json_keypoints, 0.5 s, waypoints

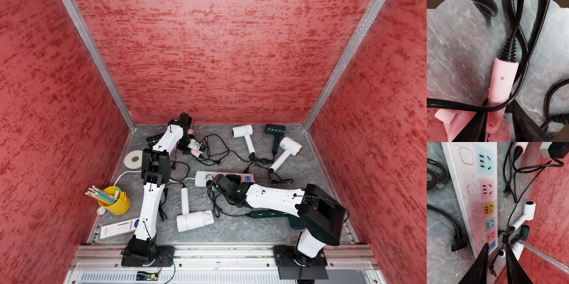R 302 -44 95, 74 -5 -67, 66 -4 75, 27. L 525 180 38, 17 -11 -98, -90 38 -20, 39. Camera -90 44 877, 62 0 -78, 0 -100 0
{"right": {"points": [213.1, -38.0, 174.9, 286.8, -43.5, 77.5, 318.0, -45.3, 112.5]}, "left": {"points": [504.2, 193.8, 155.1, 498.3, 191.4, 31.7, 551.2, 169.3, 43.5]}}

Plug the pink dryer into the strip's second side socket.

{"right": {"points": [213.1, -38.1, 174.8, 287.1, -43.7, 77.7, 317.7, -45.4, 112.1]}, "left": {"points": [503.4, 199.3, 147.2, 495.9, 197.9, 23.9, 548.8, 176.0, 34.8]}}
